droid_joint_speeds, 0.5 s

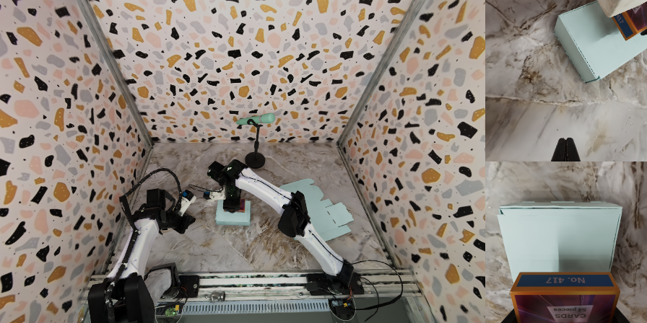R joints 53 145 146 -90 -1 -34, 288 83 92, 1 2 -100, 100 -5 1, 60. L joints 10 61 37 -49 34 33, 215 245 99, 34 -51 -79, -54 -79 28, 0. Camera -129 63 868, 65 -3 -76, -2 -100 2

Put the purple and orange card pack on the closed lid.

[0.01, 0.11, 0.17, -0.07, 0.00, 0.01, 0.46, 0.00, 0.00, 0.00, 0.00, 0.00, 0.00, 1.00]
